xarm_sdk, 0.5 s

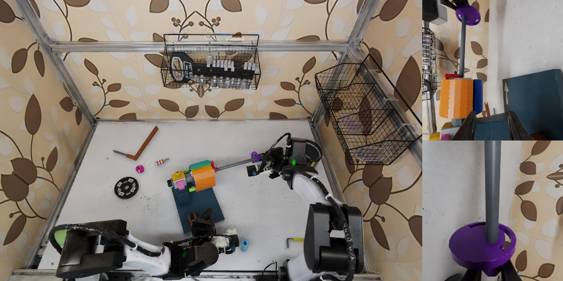R 411 -252 145, 68 41 -61, 59 19 79, 20. L 199 -55 105, 94 -26 -24, -26 -4 -97, 34. Camera -112 -78 901, 63 3 -78, 2 -100 -2
right.set_servo_cartesian([411.3, -252.2, 145.4, 127.6, -6.7, 116.3])
right.set_gripper_position(182)
left.set_servo_cartesian([198.9, -54.6, 105.5, -103.7, -6.2, -104.1])
left.set_gripper_position(314)

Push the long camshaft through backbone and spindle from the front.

right.set_servo_cartesian([409.1, -242.0, 146.0, 127.2, -6.0, 116.8])
right.set_gripper_position(0)
left.set_servo_cartesian([198.9, -54.5, 105.2, -103.7, -6.2, -104.0])
left.set_gripper_position(312)
